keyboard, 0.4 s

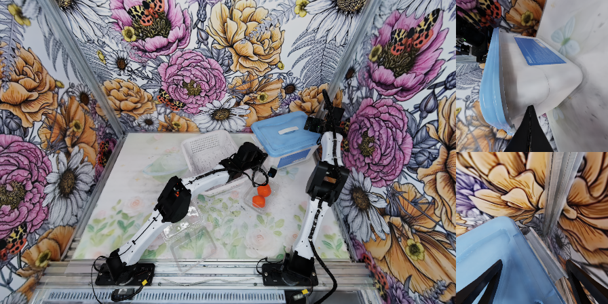R 459 677 759, 12 55 83, 97 10 -21, 94. L 185 728 595, 71 36 60, -28 93 -23, 0. Camera 867, 1 76 64, 100 -1 0

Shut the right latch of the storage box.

R> a10 s4 L> a1 w1
